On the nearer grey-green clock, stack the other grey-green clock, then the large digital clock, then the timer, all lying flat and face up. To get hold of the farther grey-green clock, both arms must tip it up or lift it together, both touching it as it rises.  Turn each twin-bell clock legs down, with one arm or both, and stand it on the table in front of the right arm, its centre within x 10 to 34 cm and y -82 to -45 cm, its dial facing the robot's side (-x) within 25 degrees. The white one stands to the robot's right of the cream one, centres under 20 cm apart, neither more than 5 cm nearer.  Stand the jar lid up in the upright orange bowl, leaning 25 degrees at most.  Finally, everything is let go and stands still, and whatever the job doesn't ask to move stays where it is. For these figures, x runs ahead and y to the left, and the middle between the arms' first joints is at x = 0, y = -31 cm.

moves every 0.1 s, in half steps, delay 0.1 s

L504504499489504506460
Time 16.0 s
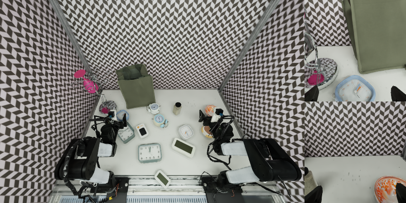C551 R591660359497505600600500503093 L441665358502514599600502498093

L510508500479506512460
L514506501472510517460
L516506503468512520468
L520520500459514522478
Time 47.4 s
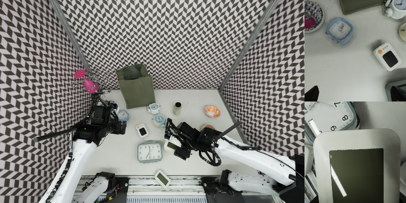C551 R533668301472595513539499592069 L450649329509583555599500485093

R415492496500462502490
R420490494499462504490
R416492492499460504490
R416494490498458502490
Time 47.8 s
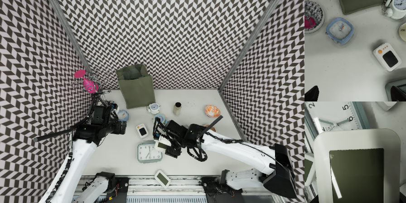C551 R520666302470595509525499597069 L450649329509583555599500485093

R423496489498460502490
R421500487496458499490
R428504484494458497490
R440506482494464497490
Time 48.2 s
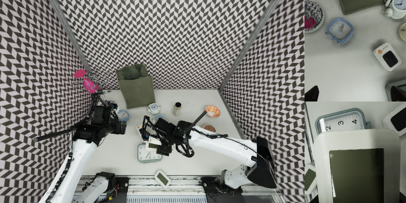C551 R507665303467594505508497600069 L450649329509583555599500485093

R451518480494468497490
R463528479494470497490
R473526482494476497490
R481534484494482499490
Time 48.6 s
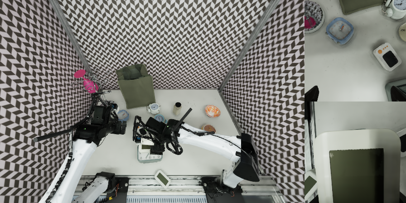C551 R498666303467595501496497600069 L450649329509583555599500485093

R489536486494486499490
R489532486496488501490
R493538486494490499490
R497544483494490499490
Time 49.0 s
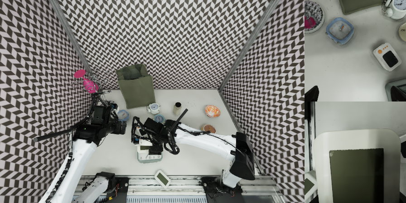C551 R497668303467594500492497600069 L450649329509583555599500485093

R499542484493492496490
R499542484493492496490
R497538485494492499490
R497536485494492499490
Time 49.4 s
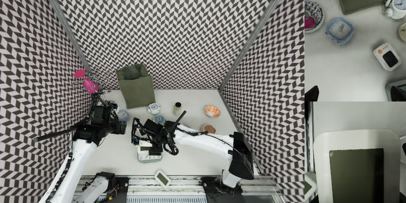C551 R497670303467595500492497600069 L450649329509583555599500485093

R499532484494492499490
R499526484494492499490
R497524483494492499524
R497522483493492496524
